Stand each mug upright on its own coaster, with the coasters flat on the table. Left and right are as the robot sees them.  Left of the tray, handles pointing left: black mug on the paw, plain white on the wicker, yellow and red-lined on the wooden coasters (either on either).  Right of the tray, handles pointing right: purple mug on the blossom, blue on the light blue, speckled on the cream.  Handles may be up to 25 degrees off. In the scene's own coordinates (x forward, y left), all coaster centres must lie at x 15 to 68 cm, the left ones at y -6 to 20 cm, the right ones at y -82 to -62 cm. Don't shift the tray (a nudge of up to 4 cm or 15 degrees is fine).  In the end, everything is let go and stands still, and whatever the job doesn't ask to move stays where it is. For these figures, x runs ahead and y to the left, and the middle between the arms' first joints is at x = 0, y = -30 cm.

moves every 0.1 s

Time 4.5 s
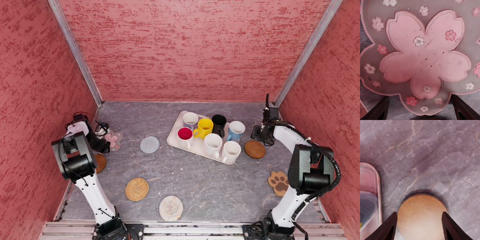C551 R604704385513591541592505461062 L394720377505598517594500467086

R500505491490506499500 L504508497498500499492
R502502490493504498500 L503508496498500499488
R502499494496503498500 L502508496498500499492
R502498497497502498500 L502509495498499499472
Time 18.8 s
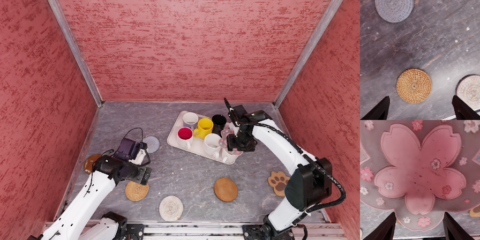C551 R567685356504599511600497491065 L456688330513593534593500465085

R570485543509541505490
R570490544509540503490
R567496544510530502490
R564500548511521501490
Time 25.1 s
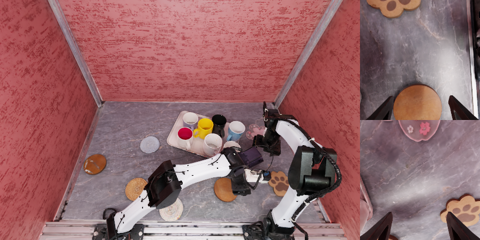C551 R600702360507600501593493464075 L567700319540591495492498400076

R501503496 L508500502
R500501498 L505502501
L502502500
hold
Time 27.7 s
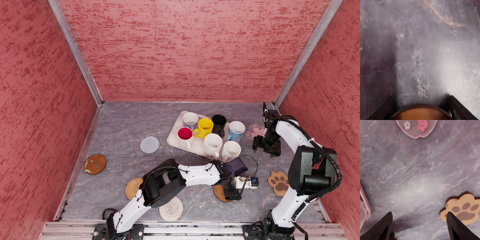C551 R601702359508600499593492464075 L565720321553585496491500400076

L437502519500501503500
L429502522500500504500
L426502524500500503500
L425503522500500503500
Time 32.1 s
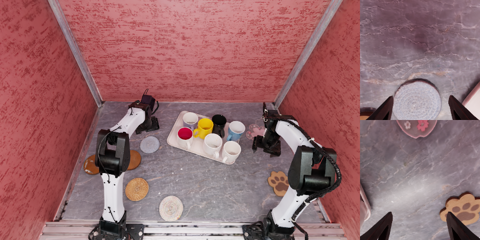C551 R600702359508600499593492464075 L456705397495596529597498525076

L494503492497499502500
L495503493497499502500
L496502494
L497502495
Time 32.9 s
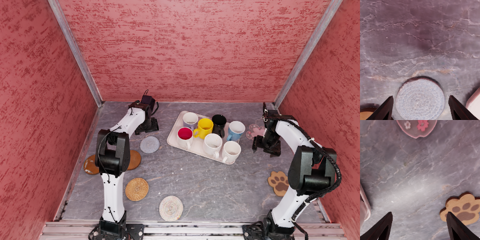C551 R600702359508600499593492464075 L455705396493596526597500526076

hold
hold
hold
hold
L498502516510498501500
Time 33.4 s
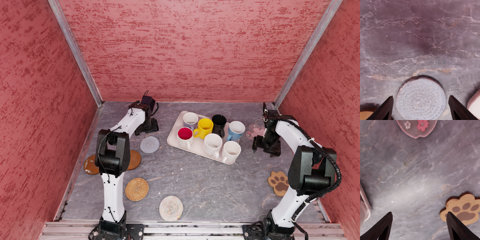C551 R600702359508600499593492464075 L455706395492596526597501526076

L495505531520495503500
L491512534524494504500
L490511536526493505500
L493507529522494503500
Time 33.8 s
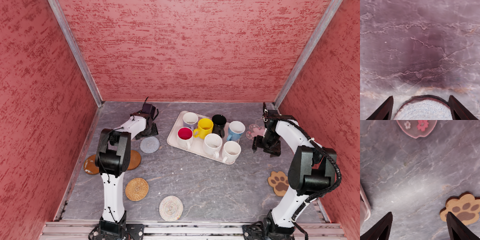C551 R600702359508600499593492464075 L451717398486592536595503530076

L497503523517496502500
L500501516512498501500
L503503510509499500500
L504504503506499500500
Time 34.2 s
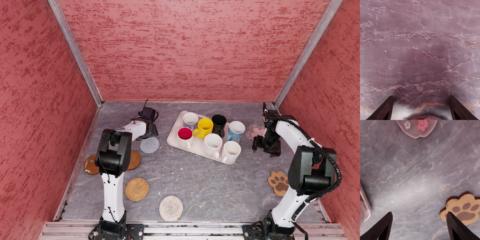C551 R600702359508600499593492464075 L451719401484588545594501533076

L505507495503499500500
L507506486
L509506479
L514506470
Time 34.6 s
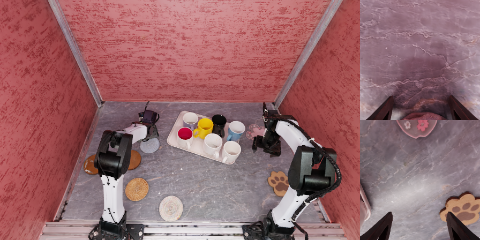C551 R600702359508600499593492464075 L452719399482585549594500534076

L517506466497500498500
L522506456496496498500
L526507448496492498500
L529508438496481498500
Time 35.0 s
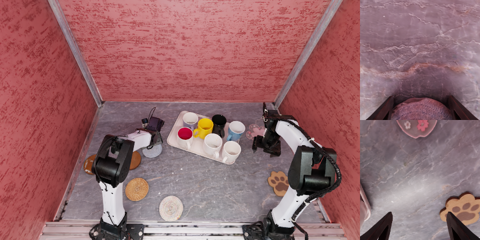C551 R600702359508600499593492464075 L459719387481585548593500537076

L530509431495472499500
L534509432494468499500
L537509435493468499500
L543508443490475497500
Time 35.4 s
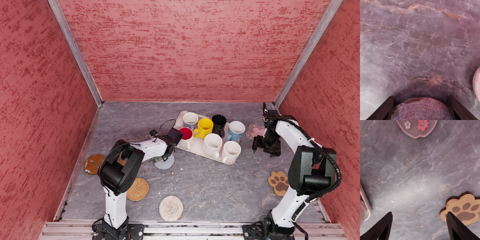C551 R600702359508600499593492464075 L474719369472587542583500556076

L549508452488483496500
L552508462490493497500
L555507465491500497500
L556506465492505498500
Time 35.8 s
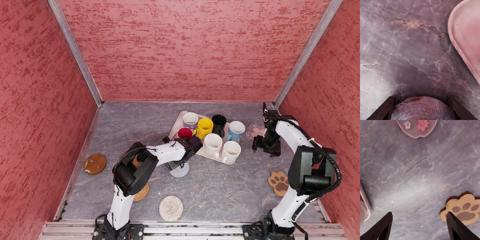C551 R600702359508600499593492464075 L492719359474589537581499559076

L557506465493508499500
L556506464494511500500
L554506463495513501500
L552506460495514501500
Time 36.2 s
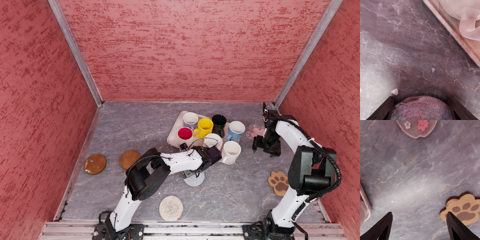C551 R600702359508600499593492464075 L512719349481590539588499547076

L551506459495514502500
L548506458495514502500
L544506457496514502500
L535505460496512502500
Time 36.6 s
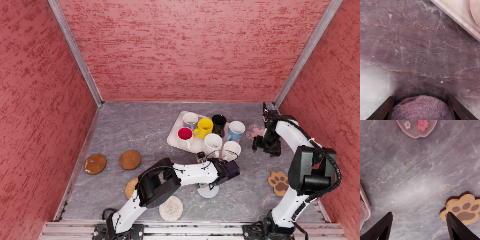C551 R600702359508600499593492464075 L527719338488591541594498533076

L529505464496510503500
L520505472496507503500
L512505478496505504500
L501494487496503505500
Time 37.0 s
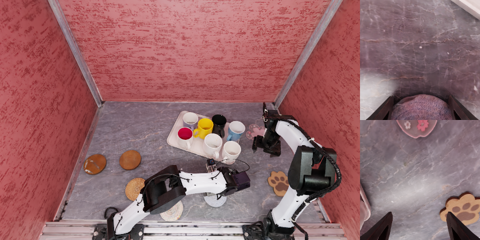C551 R600702359508600499593492464075 L536719328492591541597499522076

L496483494496502505500
R501500499 L493472496495504504500
R501500497499501499500 L492464496493506502500
R496492488498503497500 L476459491491512501500
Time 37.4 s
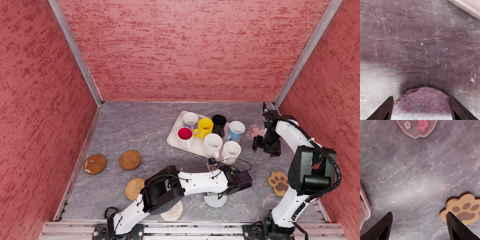C551 R600702359508600499593492464075 L536716327490592539598502520076

R492484479496505495500 L462453489489517499500
R476481461496508493500 L440452485491520500500
R465477447497509490500 L431456483494522502500
R451480437499509493500 L431464480496524502500
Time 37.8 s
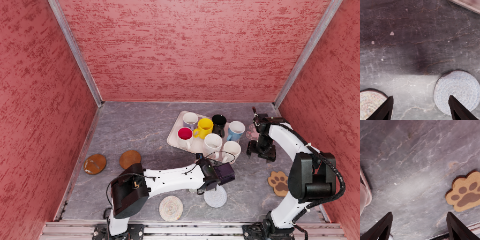C551 R590700348512599493592486463075 L516700322496594533600503503076

R445485436500509496500 L434469479497524501500
R440494439500509502500 L435475480497523499500
R435501442500508507500 L434479480497522499500
R430506445499508512500 L440484483500518499500
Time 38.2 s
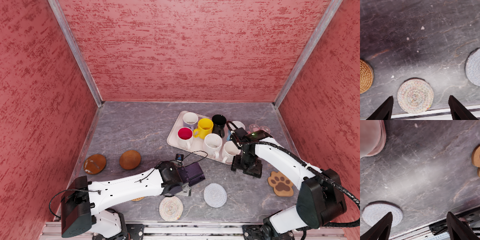C551 R571699331513599492592485464075 L495692317503594533599502486076

R428510446497508514500 L447488484502516500500
R429511448496508514500 L462493488502511501500
R429510449495507514500 L473496491501508501500
R438508455496505512500 L486499495500505502500
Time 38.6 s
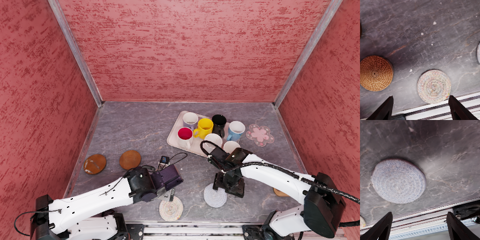C551 R546703310501599486595495469075 L480688313510593536597499476076

R446507460496504511500 L493501497499504502500
R465509472496503506500 L497502499499503502500
R479512480497502503500 L498502499
R490509490498503501500 L498501499
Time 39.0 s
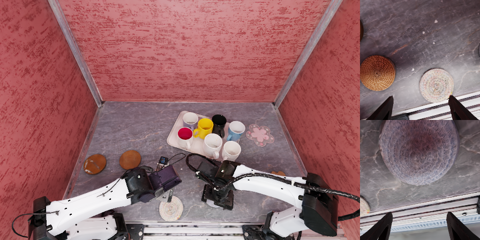C551 R535706300496598483595499470075 L479688313510593536597500474076

R495504496
R497501500
hold
hold
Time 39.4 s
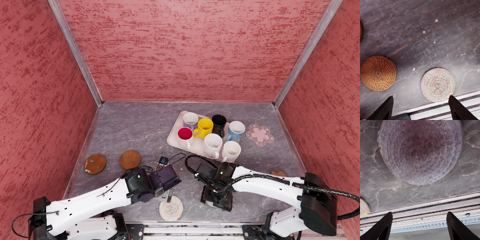C551 R534707300495598483595499469075 L479688313509593536596501473076

hold
hold
hold
hold
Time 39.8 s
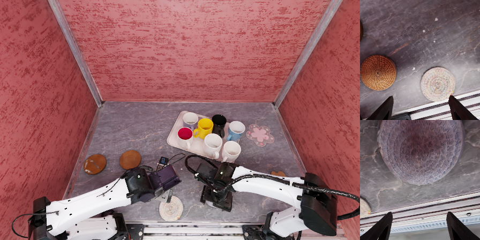C551 R534707300495598483595499468075 L479688313509593535596501472076

R496509498501499502500
R492519496502498504500
R493526494502496503500
R493528494501495503500
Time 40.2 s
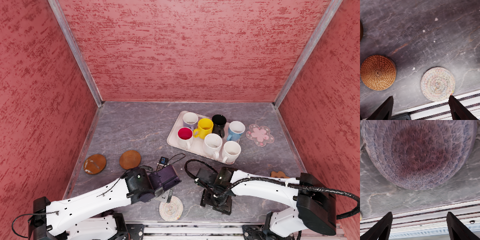C551 R534713298495598483595499470075 L479688313509593535596501472076

R496524502501496502500
R499520508501496502500
R501512515501497501500
R503508520
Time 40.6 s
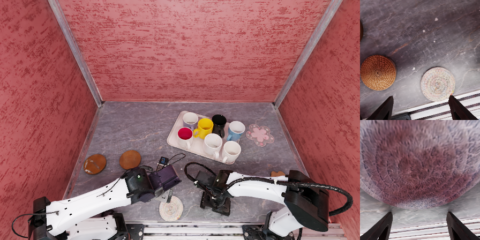C551 R535719298496598482596498471075 L479688313509593535596501472076

R505504524501502501500
R506501526501506501500
R513501533502515500500
R519501539503522499500
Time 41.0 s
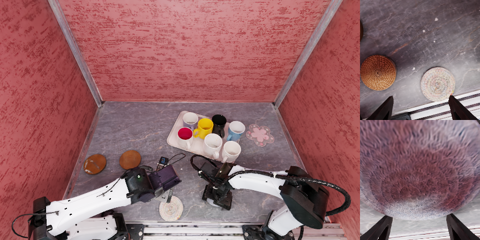C551 R537720304492598480593500463075 L479688313509593535596501472076

R529501542503525498500
R536501541503524498500
R543501537503522497488
R548501534503519497488
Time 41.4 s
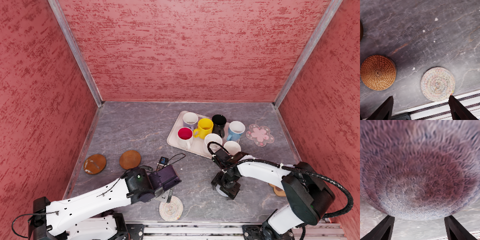C551 R548720319485597483575500434066 L479688313509593535596501472076

R553501529503509497489
R556501526504500496495
R557501523503490496500
R558501522504482495500
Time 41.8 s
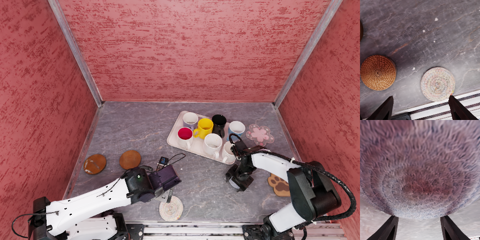C551 R564720327483597485568501427058 L479688313509593535596501472076

R557501523503477496500
R557501526502473496500
R555500530502473496508
R553500533502474496508
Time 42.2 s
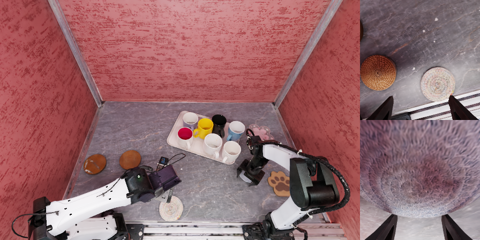C551 R576720333483597483575502434064 L479688313509593535596501472075

R500500500500500500505
R500500500500500500500
R488500491
R495500497
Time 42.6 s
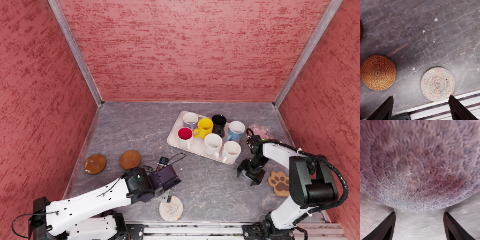C551 R578720333484597483577501436066 L479688313509593535596501472075

hold
hold
R508500505501495499500
R516500509502489498500
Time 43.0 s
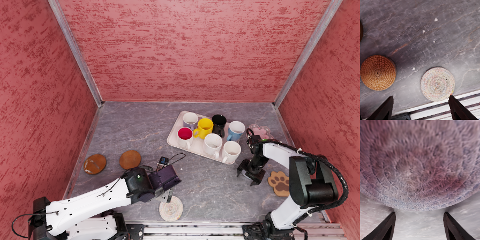C551 R578720333484597483577501436066 L479688313509593535596501472075

R528499518503484497500
R538499526504481495500
R543499535504483495507
R543499539503486496507
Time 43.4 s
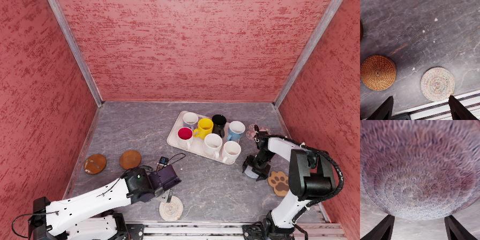C551 R587720340486597483583502444071 L479688313509593535596501472075

R539499539502492496505
R535499537501497497500
R527499527500499497500
R522499519499500497500
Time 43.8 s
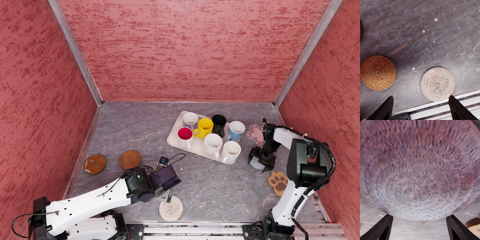C551 R596720351486598484582502443074 L479688313509593535596501472075

R513488506499499497500
R507477499498499497500
R511467498502500495500
R516460501506502492500
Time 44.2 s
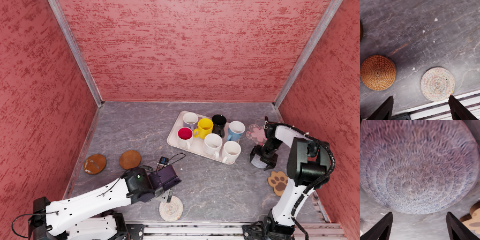C551 R598717351487598483582501442074 L479688313509593535596501472075

R533464498514509486500
R547471495520515481500
R561477479523523476500
R568479471524529472500
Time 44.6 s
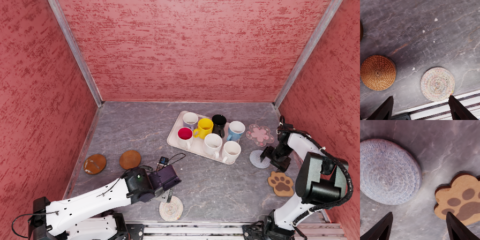C551 R610710344500600500571500429074 L479688313509593535596501472075

R563479472524526472500
R557478477523522473500
R541486484517515478500
R529494487511510484500
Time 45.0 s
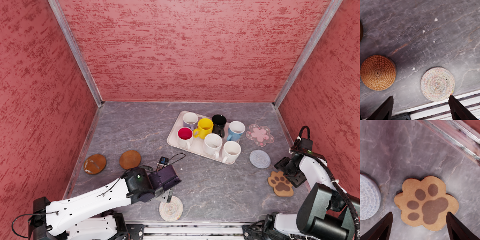C551 R623707332522597514553501415074 L479688313509593535596501472075

R520495496507505489500
R515493502505503492500
R514490507505501492500
R512489507504501493500
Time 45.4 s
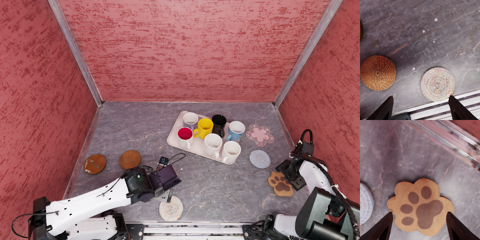C551 R624708331525596516551501414074 L479688313509593535596501472075

R511490506503501493500
R510490505503501494500
R509491505503501495500
R507492505503500496500
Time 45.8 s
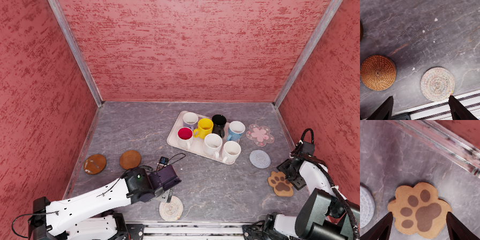C551 R626707331528595517550500414074 L479688313509593535596501472075

R505495504502500497500
R503496503
R501498502
R500498501
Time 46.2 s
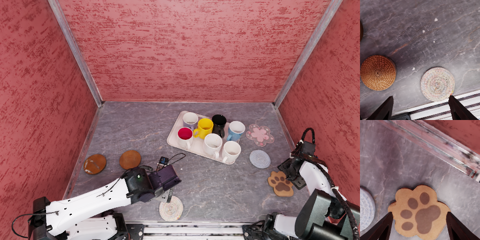C551 R627706332530594518550500413074 L479688313509593535596501472075

R500498502
R500498501
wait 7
R511503508503502497500
R523506516507504493500
R533513520507507490500
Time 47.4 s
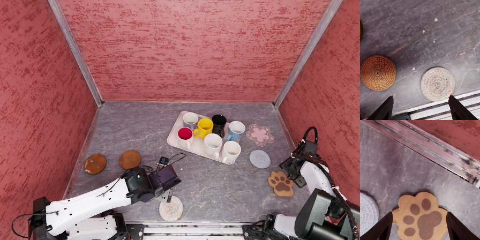C551 R631705335535591522548503412074 L479688313509593535596501472075

R538522519506508490500
R533528513503508492500
R529529507502508493500
R515528501501506495500
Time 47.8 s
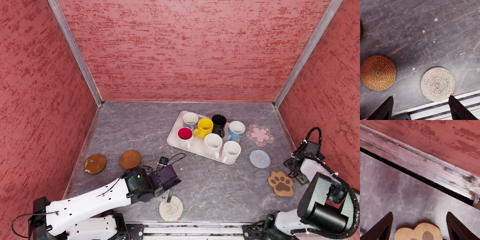C551 R640712340543588522543502410074 L479688313509593535596501472075

R505528497500505497500
R494527491499504499500
R489527488498504500500
R482523485498504501500
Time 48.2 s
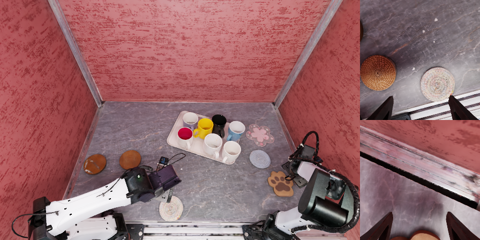C551 R640717338545587521540501409074 L479688313509593535596501472075

R477519483497504502500
R474513483498505501500
R473508482499505500500
R464508480498507501500
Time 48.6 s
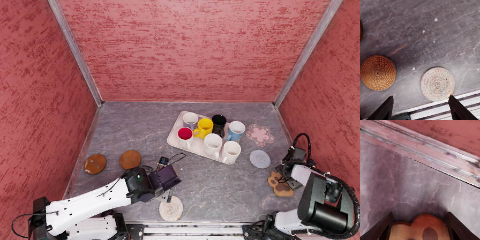C551 R632719336545587521540502408074 L479688313509593535596501472075

R457509477497508501500
R447511477496509501500
R442511474496510501500
R440510476496509501500
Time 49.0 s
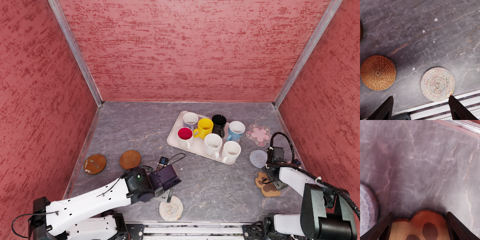C551 R617719336544587522541503409074 L479688313509593535596501472075

R440510476495508501500
R441510479494502502500
R439510483492496504500
R441510484492491504500
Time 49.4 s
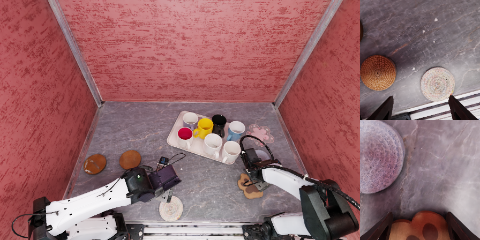C551 R595719336541588525547503412074 L479688313509593535596501472075

R440508486492486503500
R441508482492485503500
R441508480492484502500
R443508475492486502500
